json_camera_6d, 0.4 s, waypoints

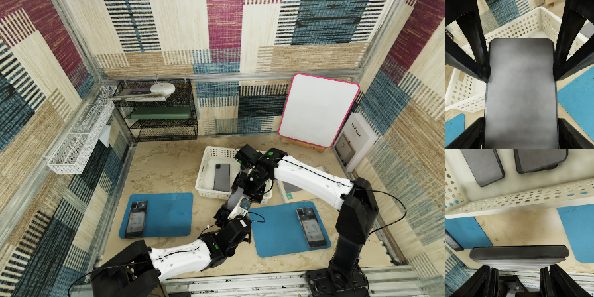R 75 180 792, -31 61 73, 89 46 -1, 68. L 46 233 787, 19 -35 91, 87 49 0, 76. Camera 879, -2 -65 -76
{"right": {"position": [0.075, 0.180, 0.792], "rotation": [0.343, -0.639, 0.688, 0.887, 0.462, -0.013], "gripper": 0.068}, "left": {"position": [0.046, 0.233, 0.787], "rotation": [0.448, -0.798, -0.404, 0.873, 0.488, 0.005], "gripper": 0.076}}

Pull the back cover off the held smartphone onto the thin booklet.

{"right": {"position": [0.078, 0.175, 0.778], "rotation": [0.428, -0.596, 0.679, 0.882, 0.439, -0.171], "gripper": 0.058}, "left": {"position": [0.046, 0.238, 0.797], "rotation": [0.454, -0.795, -0.404, 0.870, 0.493, 0.007], "gripper": 0.060}}
